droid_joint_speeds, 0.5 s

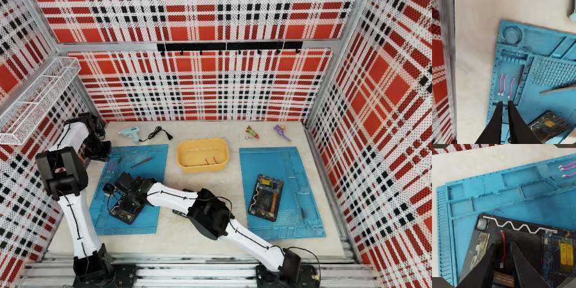R joints 65 156 137 -34 -7 -10, 257 303 25, 14 60 -79, 98 -22 0, 22. L joints 16 133 115 -67 0 4, 455 438 72, 9 3 -100, 22 -98 -1, 8. Camera -135 -86 873, 65 2 -76, 1 -100 -2

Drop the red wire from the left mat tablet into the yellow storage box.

[0.00, 0.02, -0.03, 0.02, -0.01, -0.01, 0.75, 0.00, 0.00, 0.00, 0.00, 0.00, 0.00, 0.91]
